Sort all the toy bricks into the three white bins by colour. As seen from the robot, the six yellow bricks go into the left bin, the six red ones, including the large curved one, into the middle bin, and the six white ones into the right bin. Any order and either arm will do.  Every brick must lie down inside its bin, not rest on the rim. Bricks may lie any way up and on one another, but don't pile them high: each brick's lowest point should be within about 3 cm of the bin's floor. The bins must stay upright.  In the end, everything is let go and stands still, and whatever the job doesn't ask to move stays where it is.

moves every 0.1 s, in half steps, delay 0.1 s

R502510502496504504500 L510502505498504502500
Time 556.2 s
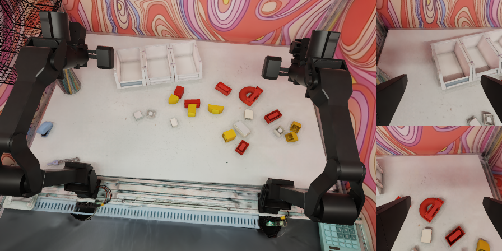C562 R580636375507565576600501490086 L428637385508566575599500490086

R504522504493508509500 L521504510496510504500
R513560507477524520463 L554508524493526509460
R519596509464538531463 L583514536489540511460
R522620502455552536477 L609524540487552513470
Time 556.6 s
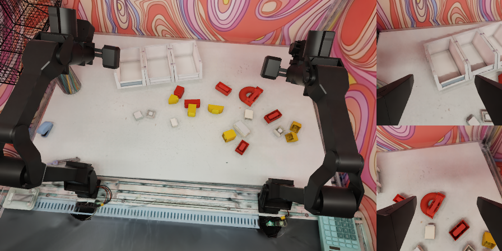C562 R581644376508573568597508479061 L435639389514569571597504478061

R524626496453558536500 L617528537487554515492
R523624484452562532507 L625534529489554515508
R522620476452564526500 L626538521489554515500
R520606468455562519500 L629544512491554515500
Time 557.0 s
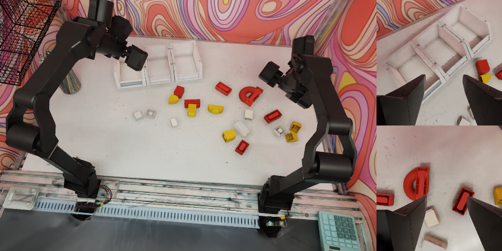C562 R586669374511593535577515438048 L459645396530577556582509443043

R518596467459558513500 L631548504491554513500
R512562475472538506500 L632554494491554513500
R507532485484522503500 L633558484491556511500
R502508496496508500500 L630564472493556511500
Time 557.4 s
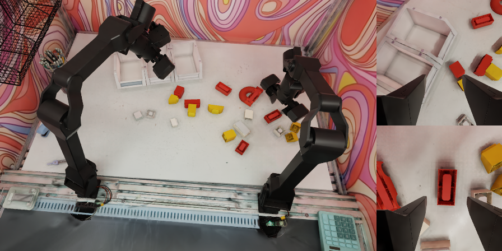C562 R588685368511599508551501414048 L485656396541584536554510416042

R502504498 L630566464493556511500
L627570452493554511500
L624574444493554509500
L615574435494552506500
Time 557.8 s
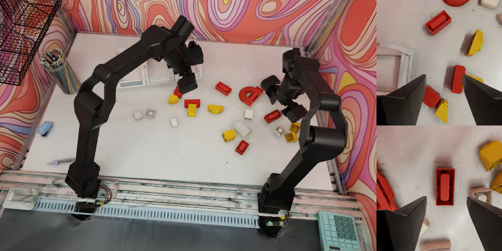C562 R588686367511599506549500413048 L507669389544588517522507403042

L605574430494552506500
L568550449496536504500
L540528469498520502500
L515510491500506500500
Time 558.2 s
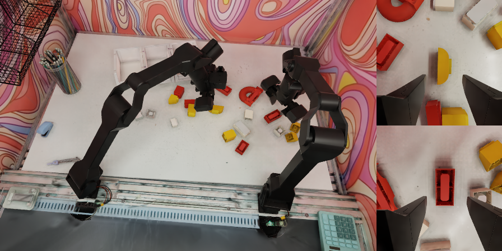C562 R589686367511599506549500413048 L528684376542591497487503401042

L506502496
hold
hold
L500496500
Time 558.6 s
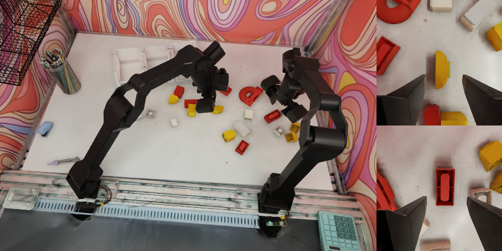C562 R589686367511599506549500413048 L529685375542591496486503401042

L500496502
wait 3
R502526502 L506524502496500502500
R502550504 L510548501494500504500
R502562502 L512560499494500504500
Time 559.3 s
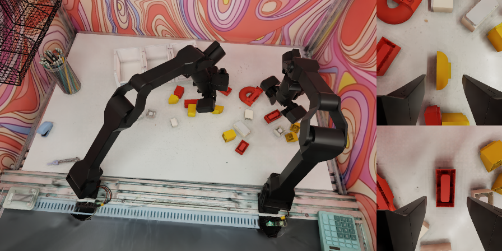C562 R589689367512599507549500413048 L530687375542591496486502401042

R504560504 L514558499
R504548502 L514546499
R502534502 L510536499
R500516502500498500460 L504518500500500502460
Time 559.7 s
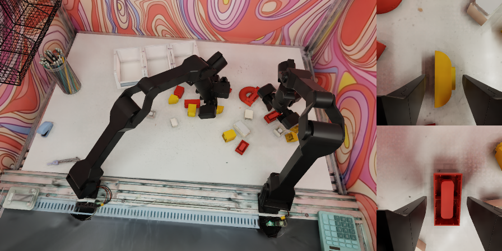C562 R590699368512599506549500413048 L532698375540591494485500401042

R500508502500498500460 L502508498500500502460
R500504500500500500466 L500504500500500502473
R500502500500500500473 L500502498500502500481
R500502498500500500473 L500502500500500500481
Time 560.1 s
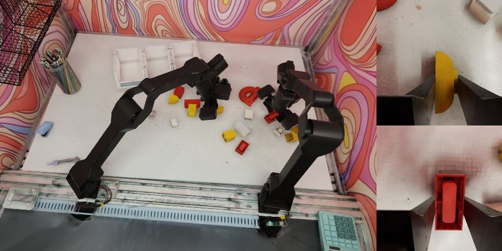C562 R590701368512599507550500413027 L533699375540592494485500401019

R500502498500500500473 L498502500500500500481
hold
hold
hold
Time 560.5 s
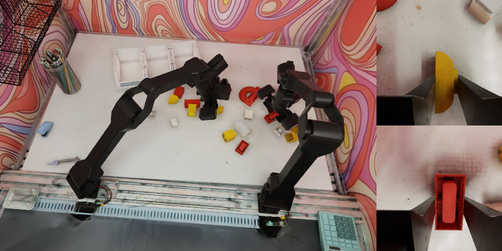C562 R590701368512599507550500413027 L533699375540591494485500401019

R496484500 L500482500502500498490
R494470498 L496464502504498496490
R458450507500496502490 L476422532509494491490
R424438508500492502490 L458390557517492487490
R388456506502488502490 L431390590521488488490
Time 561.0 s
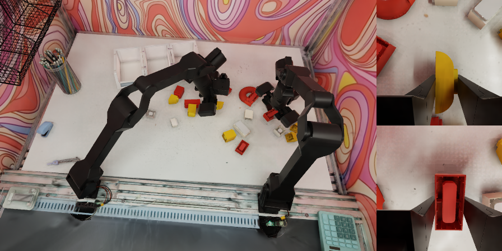C562 R584695368511599506552499414027 L530690378543590498487504401019

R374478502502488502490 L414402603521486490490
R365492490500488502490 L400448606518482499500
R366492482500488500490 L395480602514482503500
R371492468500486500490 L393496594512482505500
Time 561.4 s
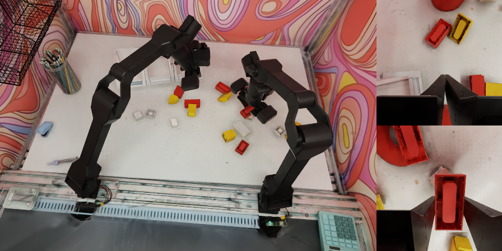C562 R559690367510599507559500419027 L513674398547587515498518402000

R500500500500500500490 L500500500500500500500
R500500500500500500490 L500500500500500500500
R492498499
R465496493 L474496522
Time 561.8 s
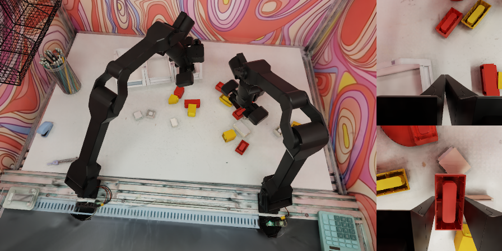C562 R552691365511599507561499421027 L507674403545587518501520402000

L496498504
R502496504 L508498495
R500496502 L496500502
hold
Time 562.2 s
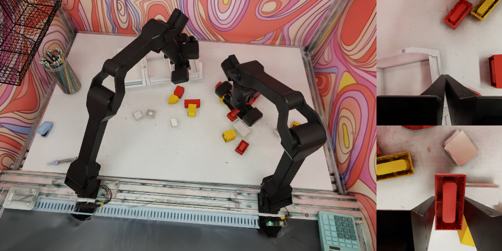C562 R549691365510599506562499421027 L505674405545587520502521402000

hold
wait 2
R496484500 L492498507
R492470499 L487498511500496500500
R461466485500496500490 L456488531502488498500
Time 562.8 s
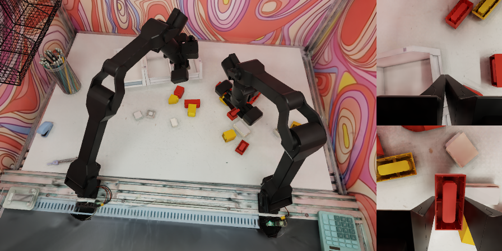C562 R549689365510599507562500421027 L504674406544587520503521402000

R432470475500494500490 L430484549504482498500
R404504457500490500490 L412480557504480498500
R394532446502488500490 L414480551504480500500
R403562439500488500490 L442486532502486500500
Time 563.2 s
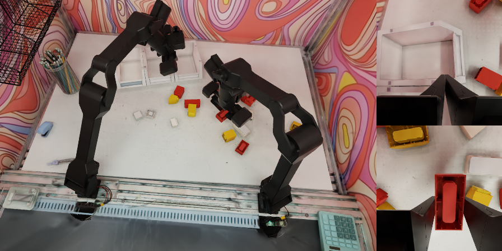C562 R535686359510599508566499425027 L490671415543586527515523404000

R417576442500492500490 L469490516502492498500
R455562463 L492496505
R481538483
R496516498500500500517
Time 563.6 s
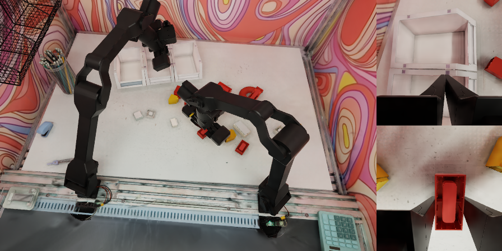C562 R521698349509599509570500428027 L484670419542586530520524405000

R500510494498498498517
R500504498500498500516
hold
hold
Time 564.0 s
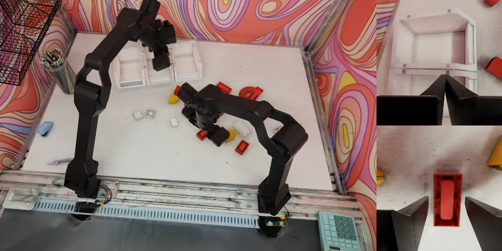C562 R521699349510599509570500429043 L484670419542586530520524405000

hold
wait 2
R502486502500498500500
R502474504498496500500
R506466526496472498500
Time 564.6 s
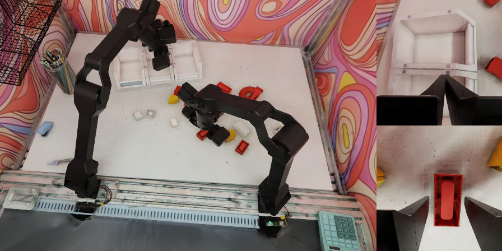C562 R521698349509599509571500429042 L484669419542586530520524405000

R511470541494452496500
R520478559492434497500
R523486562490424497500
R531490568488420497500
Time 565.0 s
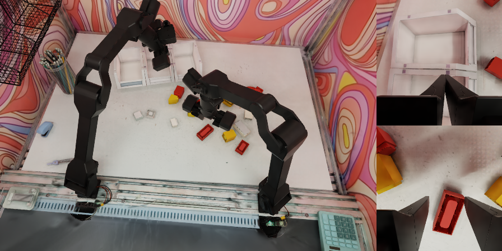C562 R524693358508599507591495458042 L484669419542586530520524405000

R533490566490420497500
R539490565492420499500 L505506492494494500500
R543490563492420501500 L509514483488486501500
R547492563494418502500 L518540452470458502540
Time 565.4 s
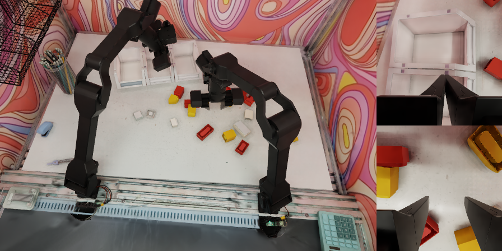C562 R531691371506600503599494513042 L485670418541586529522521405000

R551492560494420502500 L527562428454436503540
R552494554496424502500 L525570408452420508540
R550494550498428502500 L521568402457416511521
R536498531498452502500 L511562405467418517500
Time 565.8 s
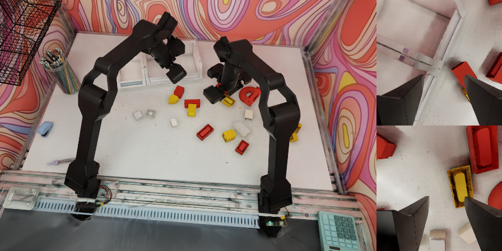C562 R542690383501600500578499563042 L489681403525595519562499421047

R519498519500472500500 L505556407473418518500
R507500508500492500500 L499536436485444513500
L497520464493468509500
L497506488496488504500
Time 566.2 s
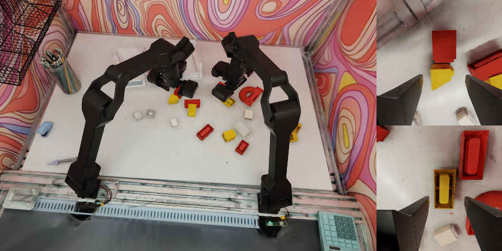C562 R545690386500600500565500576042 L490691387507599512591499459049

L498500496
hold
hold
hold
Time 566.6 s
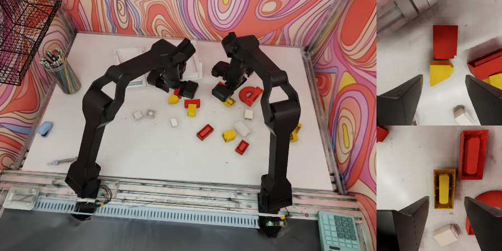C562 R545690386500600500566500576042 L490691386505599511592500462049

R498520498 L498524502502502500496
R496542498500498500500 L498546502
R500552496 L498550504
R500548498 L500538504
R500536500 L500522502500500500460
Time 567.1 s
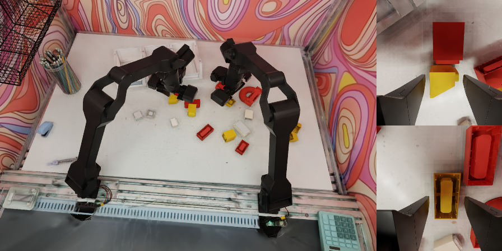C562 R545697386500600500565500576042 L489698386505599512592500461044

R500528498 L500510500500500500460
R500516498498500500460 L498504500498500500469
R500508498498500500460 L500502500500500500472
R500502498498500500471 L500502498500500500472
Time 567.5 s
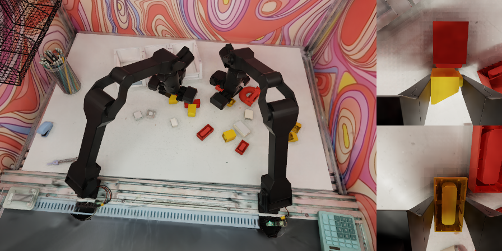C562 R545702386500600500565500576029 L489700387505599512592500461028

R502502498500500500473 L500502498500500500472
R500502500500500500473
R502502498500500498473
hold
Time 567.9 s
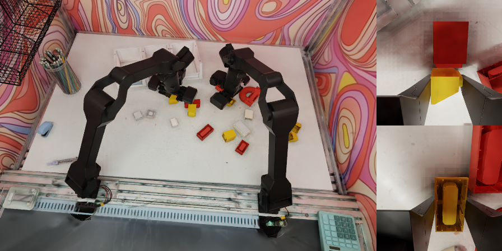C562 R545702386500600500565500576028 L489700387505599512592500461028

hold
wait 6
L498482502
L498462504500502498490
R494480496500498502490 L484418533506516494490
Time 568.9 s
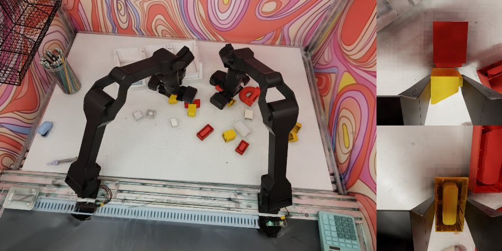C562 R545702386500600500565500576028 L489698386505599511592500461028

R489460493498496502490 L468386559511530491490
R448444470500482500490 L447392590521544490490
R410438449502470500490 L432420605525550492490
R386458422502458502490 L418452609530554496490
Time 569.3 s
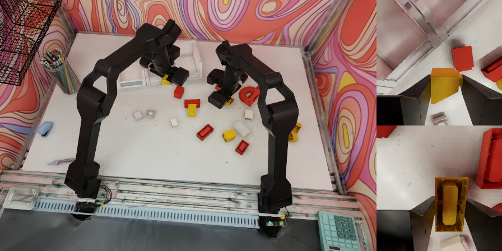C562 R539695381501600499559501581028 L482680400514597518581499441028

R383478407502454502490 L412464607536554497490
R390492394502454502490 L399470602540554503490
R397492387500454500490 L393468598543552507490
R413496380500454500490 L396492584541546513490
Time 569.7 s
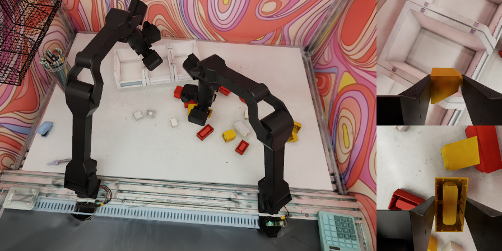C562 R516691361501600499531501595028 L463674421525591532554514417028

R423500378500452502490 L399518572539540515490
R439530384500456502490 L439530543525526510490
R452556393502462502490 L469526518512512505490
R473552434502476502490 L494510506
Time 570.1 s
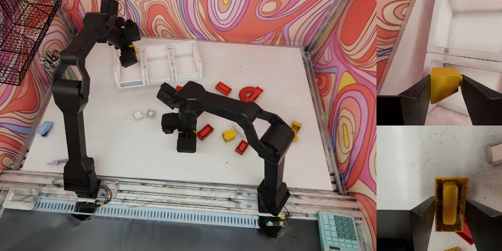C562 R503695338501600499500501600028 L446678433528585544532535412028

R486536469500488502490
R496514496500498502516 L500492502
R498506498500500500516 L500494502
R496498502502500500516 L500494502
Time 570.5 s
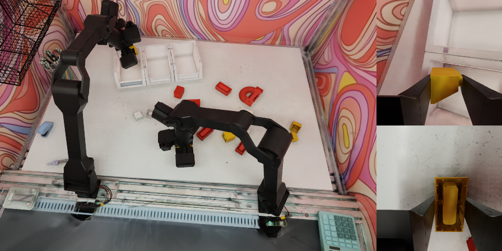C562 R501701331501600499492501600036 L447679433529585545531536412028

R496498502 L500496500
R496496502
R496498500
R498496500
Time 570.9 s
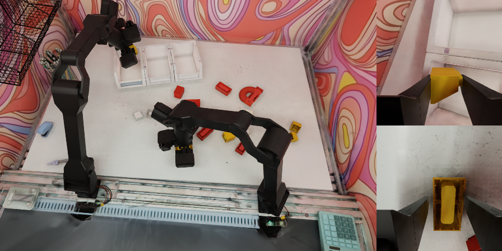C562 R501701331501600499492501600043 L447678433529584545531536412028

hold
hold
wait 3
L500528502
L498558502
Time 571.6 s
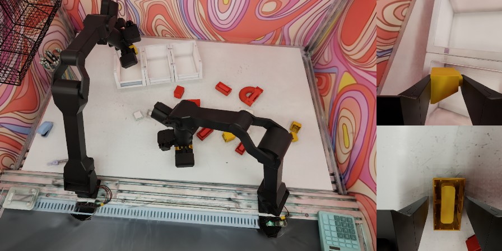C562 R500701331501600500492500600043 L447679433529584545531537412028

L496572502
L498568502
L500548500
L500532500
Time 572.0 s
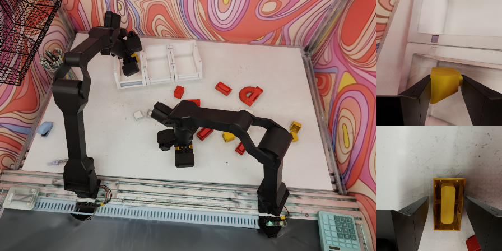C562 R500701331501600500492500600043 L446691433529584545531537412028

L500514500500500500514
L500506500500500500513
L500502500500500500513
hold
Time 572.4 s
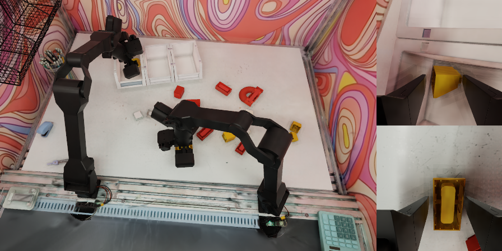C562 R500701331501600500492500600043 L446694433529584546531537412042

hold
hold
hold
hold
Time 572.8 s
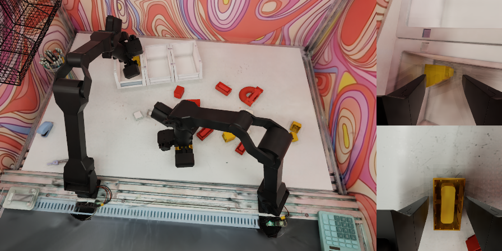C562 R500701331501600500492500600043 L446694433529584546531537412041

R502486502500504502500 L500484500
R506472504500508500500 L500464500
R529466512502534500506 L510422499500498498500
R552468518502558500506 L524392498
R572474523504580502500 L568412495497490492539
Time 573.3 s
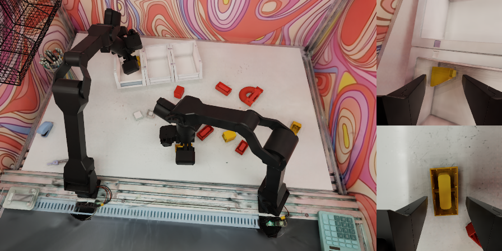C562 R504696332501600500507500600048 L447684433529584545532536412041

R580480520504590502500 L606450492495484488539
R581486516504594502500 L631484486495480484526
R583488512504594502500 L637496482495482484500
R583492506506592502500 L636500474495480484500
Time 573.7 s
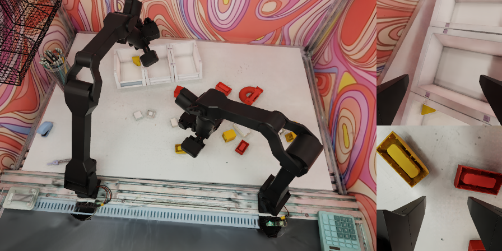C562 R519691336502600504564496577050 L469675431531583546543531415083

R580492502506592504500 L638500467495480482500
R580496498506594504500 L637498457494480480500
R578496494508594503500 L637500452494480480500
R577500490508594503500 L634500442494480480500
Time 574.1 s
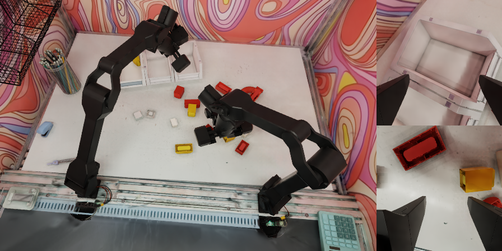C562 R535690337504600507597495522050 L496676424534582547558522421081

R575502486508592505500 L634496436494480478500
R569504481508588505500 L629508428494480476500
R563504481508584505500 L628518422492482477500
R543504485504558504500 L613554423491484481500
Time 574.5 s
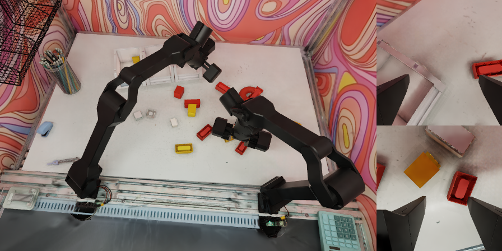C562 R549690334507599510591498460050 L523677410538578549570510430081

R525504492502534502500 L597578426489486485500
R508502497502512500500 L557568456493490492500
L527544480496496496500
L504514498
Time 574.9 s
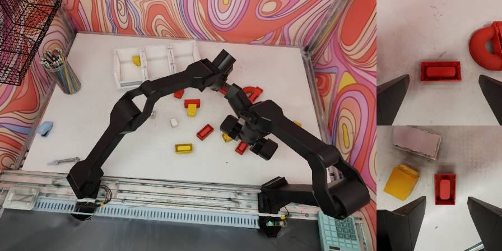C562 R554690332508599510580500440050 L539689398541578548576500435081

hold
hold
L500496502
hold
